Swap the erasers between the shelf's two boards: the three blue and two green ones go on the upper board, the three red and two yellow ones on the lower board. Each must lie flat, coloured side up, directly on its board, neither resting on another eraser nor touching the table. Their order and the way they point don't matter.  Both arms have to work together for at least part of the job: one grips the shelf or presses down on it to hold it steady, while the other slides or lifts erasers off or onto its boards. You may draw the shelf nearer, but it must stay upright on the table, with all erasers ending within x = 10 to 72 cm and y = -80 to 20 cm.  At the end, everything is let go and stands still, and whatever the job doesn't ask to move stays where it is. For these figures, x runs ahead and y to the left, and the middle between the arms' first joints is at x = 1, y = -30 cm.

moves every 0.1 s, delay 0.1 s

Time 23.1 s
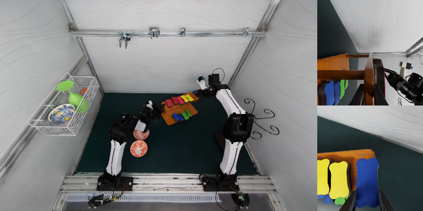C549 R569668425476575561593500536030 L509684411568502573504400499013

R499500502
hold
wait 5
R497507505502499499500
R495516511503498498500
R494522510502499498500
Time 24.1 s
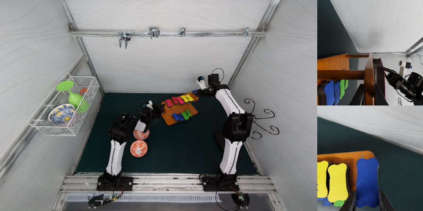C549 R569668426476574563593499537030 L509684411568502573504400499013

R496530506
R500529501496500498500
R502522499496501498500
R503514498497501498519
R503511498498501498519
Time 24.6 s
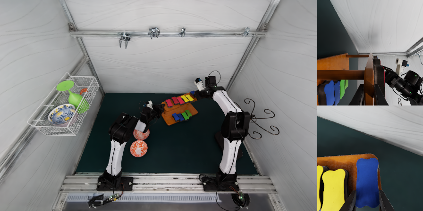C549 R567674429476574563593498538033 L509684411568502573504400499013

R503510498498500498512
R503511497
R502511497
R502511497
R506503490499499500500
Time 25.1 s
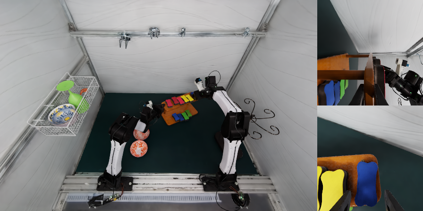C549 R567674429476574563593498537047 L509684411568502573504400499013

R509494484500499502500
R516487474501505502500
R520471469504511503500
R507464465508519504500
R491463469511526505500
